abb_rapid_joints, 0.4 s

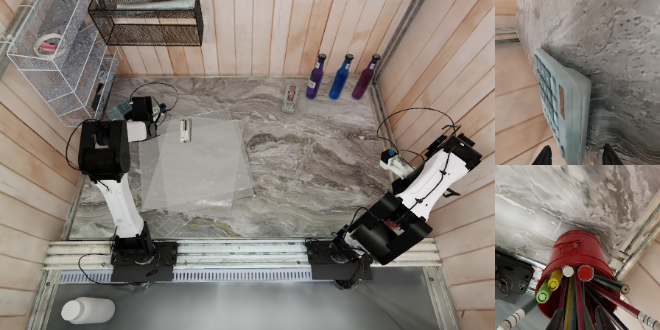R joints -49 73 68 -84 -1 -77, 129 -454 167, 1 1 -100, 45 -89 0, 23. L joints 2 118 65 9 -31 65, 494 417 39, 59 55 -59, -45 -38 -81, 40. Camera -165 -12 924, 46 -1 -89, -1 -100 0
T_ROB_R: MoveAbsJ [-49.4,73.3,68.3,-84.3,-0.5,-76.8], vmax, fine, tool0;
T_ROB_R: g_MoveTo 22.7;
T_ROB_L: MoveAbsJ [2.5,118.4,65.3,9.1,-30.8,64.6], vmax, fine, tool0;
T_ROB_L: g_MoveTo 40.2;

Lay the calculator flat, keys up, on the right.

T_ROB_R: g_MoveTo 21.8;
T_ROB_L: MoveAbsJ [3.6,119.7,66.1,10.3,-29.8,66.2], vmax, fine, tool0;
T_ROB_L: g_MoveTo 37.7;
